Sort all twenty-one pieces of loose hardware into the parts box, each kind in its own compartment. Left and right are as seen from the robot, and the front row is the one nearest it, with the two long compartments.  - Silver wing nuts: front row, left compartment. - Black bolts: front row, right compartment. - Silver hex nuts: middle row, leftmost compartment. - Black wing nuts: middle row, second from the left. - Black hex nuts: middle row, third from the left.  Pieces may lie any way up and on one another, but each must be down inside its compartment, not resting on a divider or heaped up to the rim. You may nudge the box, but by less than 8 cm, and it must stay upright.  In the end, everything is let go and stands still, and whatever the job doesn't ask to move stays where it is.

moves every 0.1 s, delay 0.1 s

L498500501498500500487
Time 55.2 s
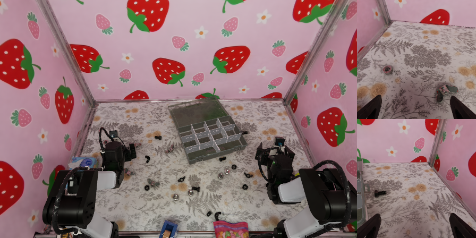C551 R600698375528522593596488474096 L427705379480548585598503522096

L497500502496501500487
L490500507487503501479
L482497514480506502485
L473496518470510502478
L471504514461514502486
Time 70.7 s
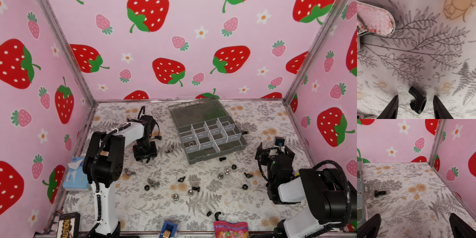C551 R600698375528522593596488474096 L458725371499600498596501526049

L502499504
L502499503
L502499502
L501499501
hold
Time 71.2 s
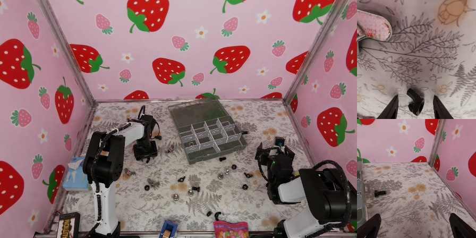C551 R600698375528522593596488474096 L458725372500600499597500526049

hold
hold
L500499500500499499460
L500499500500500499460
L500499500500500500470
L500499500500500500485
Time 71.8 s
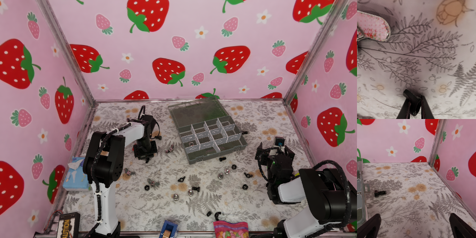C551 R600698375528522593596488474096 L458725372500600500597500525015

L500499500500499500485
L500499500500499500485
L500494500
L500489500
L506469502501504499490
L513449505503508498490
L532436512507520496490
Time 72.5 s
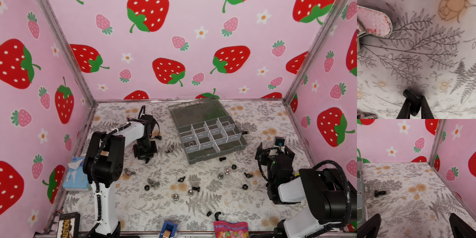C551 R600698375528522593596488474096 L458723371499600498597501524015

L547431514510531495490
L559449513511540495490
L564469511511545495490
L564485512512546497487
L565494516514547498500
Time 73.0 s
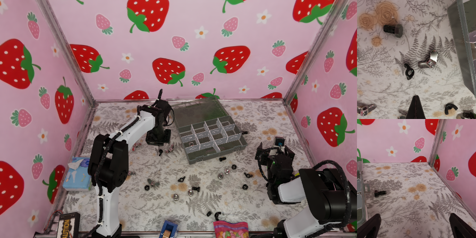C551 R600698375528522593596488474096 L476704378506599511599495489000

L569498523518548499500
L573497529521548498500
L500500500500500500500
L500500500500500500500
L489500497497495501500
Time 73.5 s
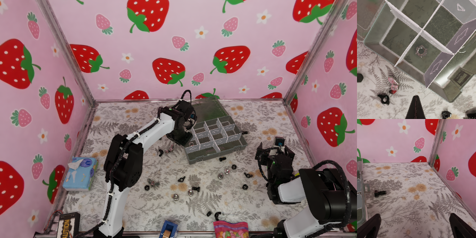C551 R600698375528522593596488474096 L498705380514598517581499441000

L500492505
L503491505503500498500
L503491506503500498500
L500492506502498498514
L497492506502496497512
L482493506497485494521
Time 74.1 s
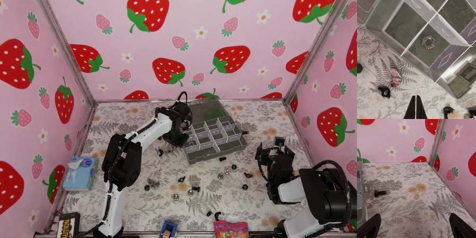C551 R600698375528522593596488474096 L495706379512598515583499444003

L469494506493475492512
L452496505488463489519
L442496503485456489513
L451502500486458489508
L463509498487463490500
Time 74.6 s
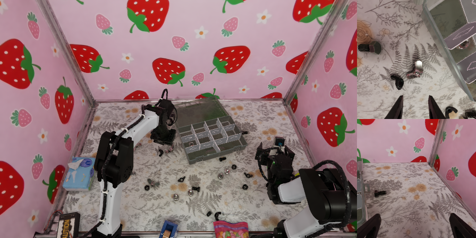C551 R600698375528522593596488474096 L482707382514599509595489470036

L482510496491475492500
L496508498495484494500
L503503501498491495500
L503501501499494496500
L502501501499496497500
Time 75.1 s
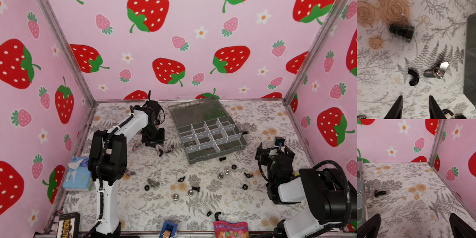C551 R600698375528522593596488474096 L472711381518598504598481503037

L501501500500497498500
L501501500500498498500
L500501500500498498500
hold
hold
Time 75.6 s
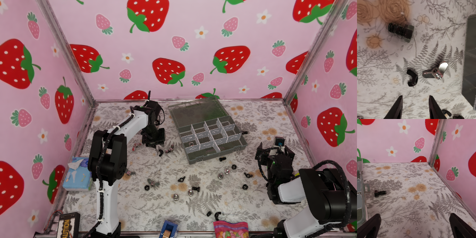C551 R600698375528522593596488474096 L473711381520598503598480505037

hold
hold
hold
L500498501
L500505498500500500505
L500511496500500500505
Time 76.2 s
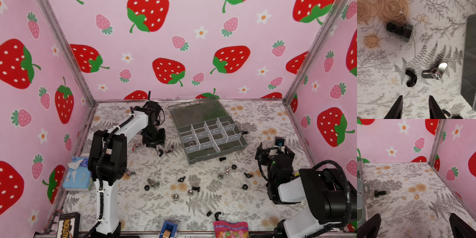C551 R600698375528522593596488474096 L473712381521598503598479506038

L503525496500500500506
L506535499
L507529503
L507524505
L506518505
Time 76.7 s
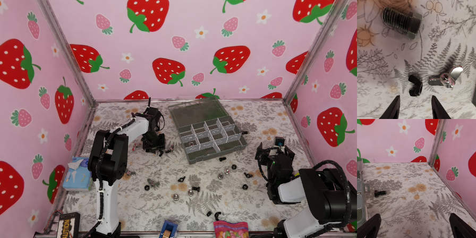C551 R600698375528522593596488474096 L473719379520598503598479507044

L505516502
L504515498
L504514496497501501500
L503514496497501501500
L503513496497501501500
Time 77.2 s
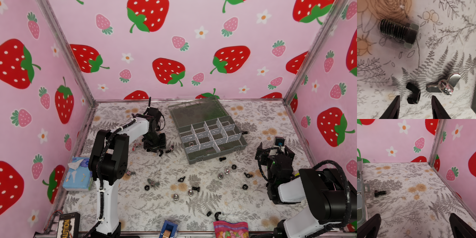C551 R600698375528522593596488474096 L473721381521598506597478507044

L502508497
L501502499
hold
hold
L500499500500500500460
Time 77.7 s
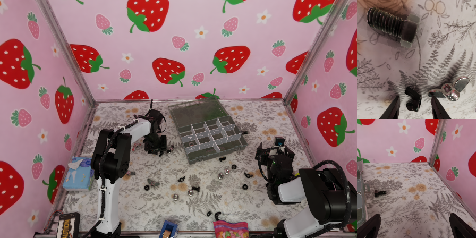C551 R600698375528522593596488474096 L474724380521598504598479507044

L500499500500500500460
L500499500500500500476
L500499500500500500488
L500499500500500500488
L500499500500500500488
L499494500
L498489500
L495467499
L492446500
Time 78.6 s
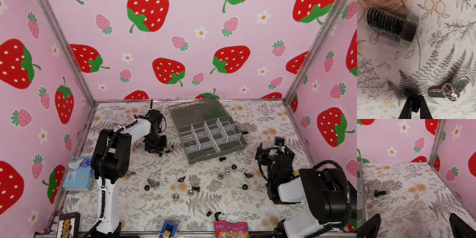C551 R600698375528522593596488474096 L474723380521598503598479507012

L507430506504497495490
L523421510507494491490
L549435513508491486490
L570454514508489483490
L589468518508488478490
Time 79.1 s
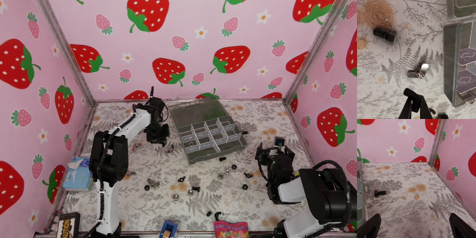C551 R600698375528522593596488474096 L479706383525596508596474510012

L598473528511486474490
L593475536511486473490
L585477537511486474490
L562484533508489480490
L543489528507491485490
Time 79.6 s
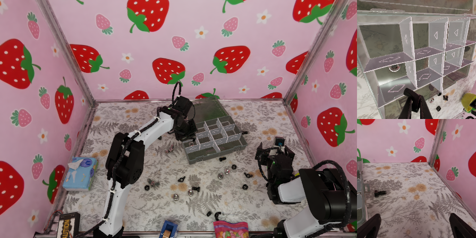C551 R600698375528522593596488474096 L514701388546587519585451517012

L533504528506493490490
L530518529506495494490
L531525528506497496490
L529525525506498497490
L516515518505498498490
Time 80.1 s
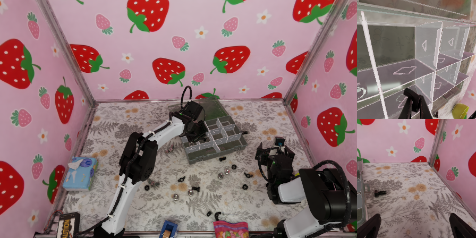C551 R600698375528522593596488474096 L528712394551583522580444524012

L505505514504497499490
L500496511504498499490
L500494510504498499490
L500494510504499499490
L500494510504499499490
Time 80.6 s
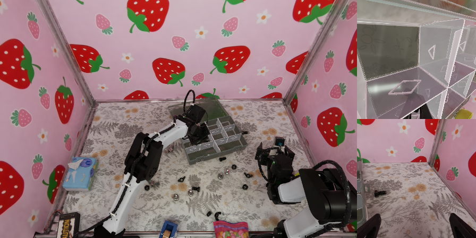C551 R600698375528522593596488474096 L530717395551583522580445525012

L500494510504499499490
L500494510504499499490
L500494510504499499490
L500494510503499499490
L501495508503499499490
L501496505
L500498502
hold
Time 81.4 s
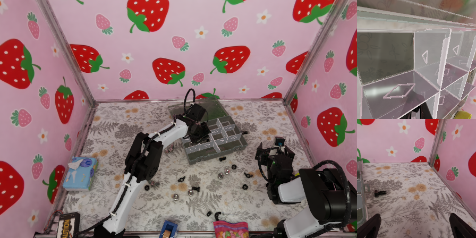C551 R600698375528522593596488474096 L531716397552582525579443524012

hold
hold
L500500499500500500514
L500500499500500500506
hold
hold
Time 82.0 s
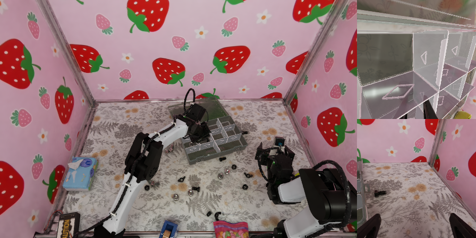C551 R600698375528522593596488474096 L531716397552582525579443523021

hold
hold
hold
L496496498
L493491497
L482471491
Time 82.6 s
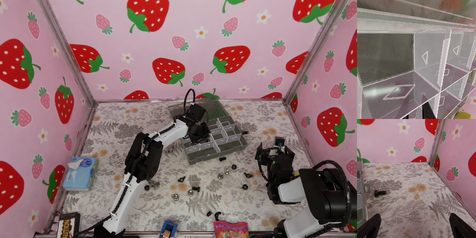C551 R600698375528522593596488474096 L531717397551582525579443524018

L471448486
L459429478500500501500
L454417474500500501500
L456433454497500506500
L459458433492500511500
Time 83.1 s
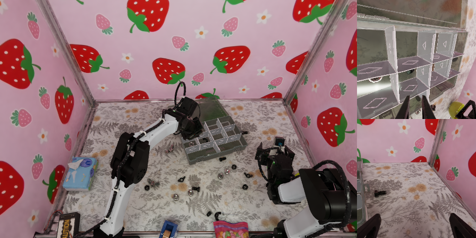C551 R600698375528522593596488474096 L519698392550582527579444526018

L461488415486499518505
L465503406484498522505
L467516401483497524515
L464523402484495525512
L461535406485493525518
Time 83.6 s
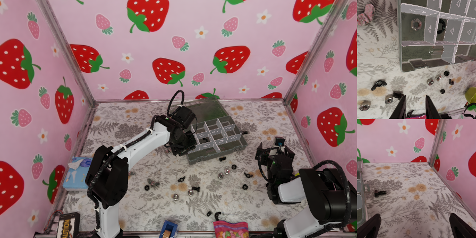C551 R600698375528522593596488474096 L507694360532594514588465532031

L460545409486492525512
L465547424489492522512
L471542439492492518506
L482525467496493511500
L490512486500494506500
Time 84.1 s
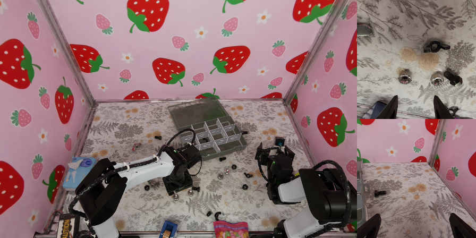C551 R600698375528522593596488474096 L496712328505600498592496539050

L496501497501495502500
L495499497501497502500
L493499494499499503500
L492498494499499504500
L493498493499500504500
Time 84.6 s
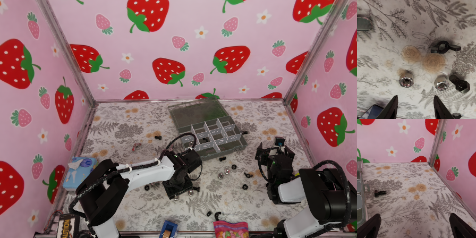C551 R600698375528522593596488474096 L496714327505600500590495543050

L493498493499500504500
L493497493498500503500
L493498495498500503500
L494498496
L496499498
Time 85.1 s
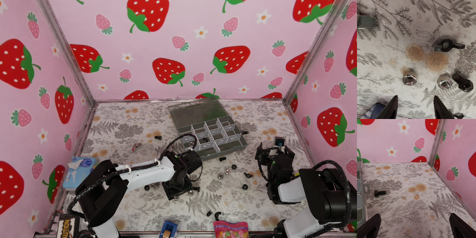C551 R600698375528522593596488474096 L495714326503600500590497543050

hold
hold
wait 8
L500504502500496499500
L500509503500492499500
L500522503500491499500
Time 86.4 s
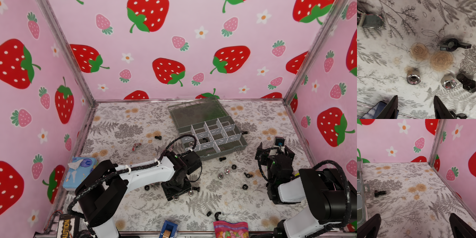C551 R600698375528522593596488474096 L494714325501600499590499544050

L498536503500491500500
L498535502499493501500
L499530502499495501500
L501519503500497500500
L500514502
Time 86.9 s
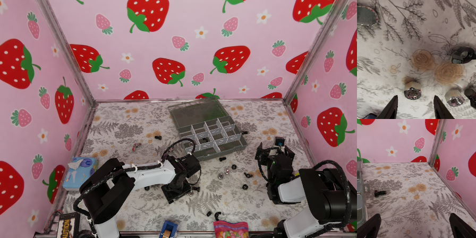C551 R600698375528522593596488474096 L494721326502600499587499549050

L498512501
L496512500
L496512499498498502500
L495512498498498502500
L496510498498498502500
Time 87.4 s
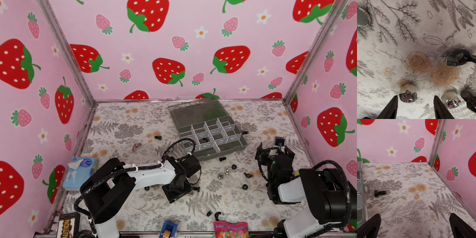C551 R600698375528522593596488474096 L495722327504600501587496550050

L497506499
L500502500
hold
hold
hold
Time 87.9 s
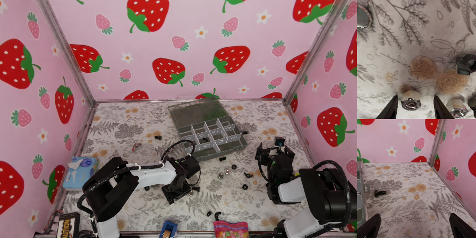C551 R600698375528522593596488474096 L494724326502600500586498552050

L500500499500501500460
L499500499500501500460
L500500499500501500468
L500500499500501500478
L499500499500501500478
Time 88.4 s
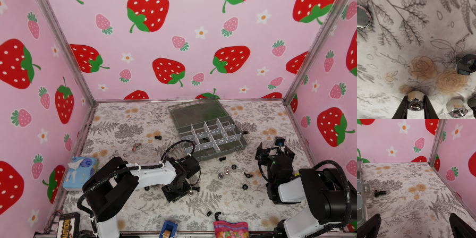C551 R600698375528522593596488474096 L494724326502600500586498552023

L499500499500501500478
L499495499
L499491499
L501471507500502499490
L502451515500503498490
L509436538502508493490
L514430556504512489490
L515448567505517487490
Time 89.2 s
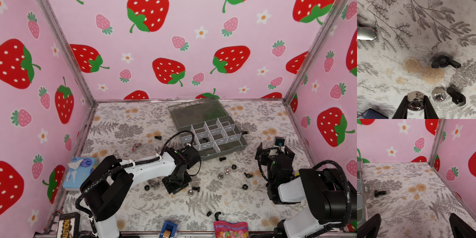C551 R600698375528522593596488474096 L496713334505600501586495550023

L515469570504521488490
L519490570503524488490
L523494573505525485490
L528488576508525482490
L529481578511525480490
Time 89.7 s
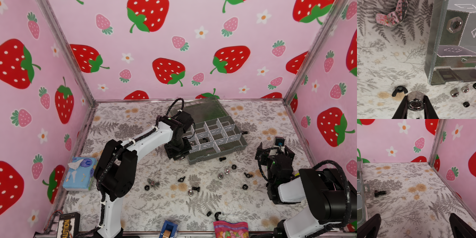C551 R600698375528522593596488474096 L500705366520598505592479533023

L526481566511521483490
L521485550510518487490
L517491527507513492490
L516494514505510494490
L520509505504507495490
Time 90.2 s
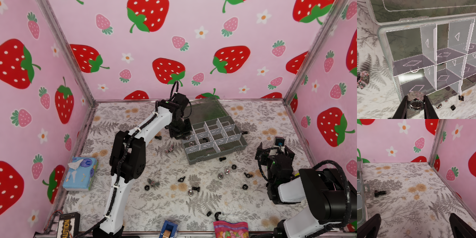C551 R600698375528522593596488474096 L506704389535593510592464514023

L526523502503506496490
L528531502503505496490
L530535502502505497490
L521524503502503497490
L512510506502501498490
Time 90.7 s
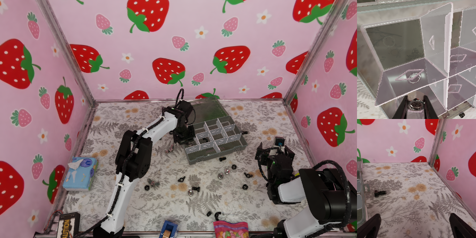C551 R600698375528522593596488474096 L510714387534594507593465510023

L507498507503500497490
L507494508503500497490
L507494508503500497490
L508494507503500497490
L508494507503500497490
L507494508503500497490
L507494507503500497490
L507494506503500497490
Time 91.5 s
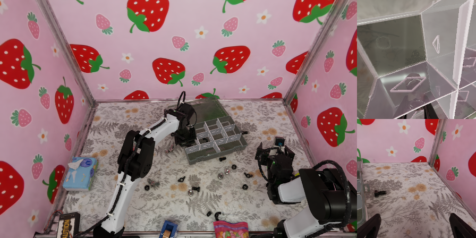C551 R600698375528522593596488474096 L511719387534594506593466509023

L505495504502500498490
L504495503
L503496501
L502499499
L501502497
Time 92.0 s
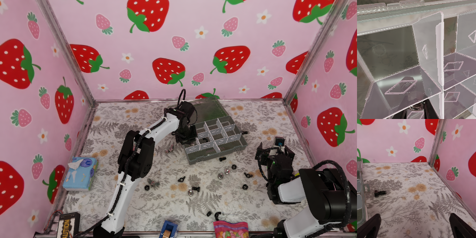C551 R600698375528522593596488474096 L512717390536593509593463509023

L500502497
L500502497
L500502497
L500502497
L500502498
L499502498
L499502498
L499502498
L499502498499500500514
L499502498499500500506
L499502498500500500505
hold
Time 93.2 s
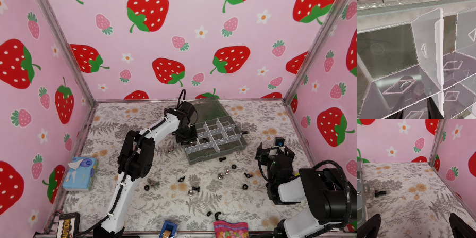C551 R600698375528522593596488474096 L513717389536593508592463509030

hold
L501495503
L502494504
L499491503
L497486502
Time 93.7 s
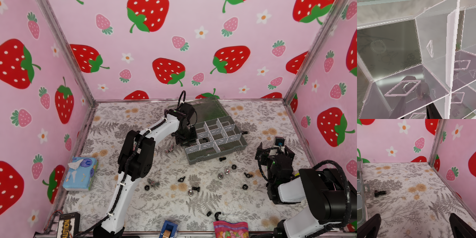C551 R600698375528522593596488474096 L512718388536593507593464509029

L490467500
L482448498
L471430497502502500500
L464416499505505500500
L445430501507514505500
L429452499507522510500
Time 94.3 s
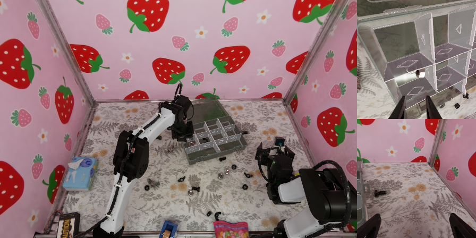C551 R600698375528522593596488474096 L507704388536593508593464506029

L415478495507532516500
L406492495507539520500
L402502495508545521508
L401509495507548522508
L404522494505550521510
